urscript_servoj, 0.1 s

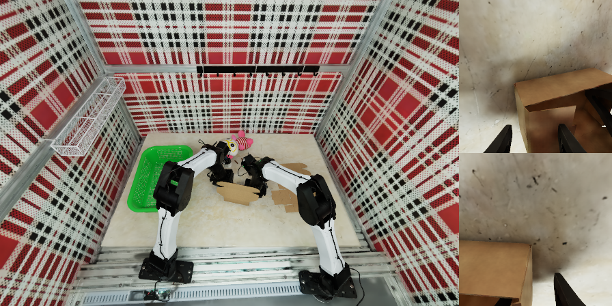R joints 38 129 102 -61 -5 45, 341 -25 20, -3 8 -100, -14 -99 -8, 30. L joints -21 120 93 -59 21 -13, 366 100 57, -7 -36 -93, -15 -92 36, 44. Camera -119 70 855, 66 3 -75, 7 -100 2
servoj([0.6600, 2.2581, 1.7719, -1.0603, -0.0842, 0.7830]) # right
rq_move(168) # right
servoj([-0.3677, 2.0883, 1.6148, -1.0223, 0.3718, -0.2213]) # left
rq_move(127) # left

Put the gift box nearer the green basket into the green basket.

servoj([0.5982, 2.0561, 1.7088, -1.0579, -0.2003, 0.7304]) # right
servoj([-0.3839, 2.1245, 1.6195, -1.0175, 0.3763, -0.2402]) # left
rq_move(125) # left
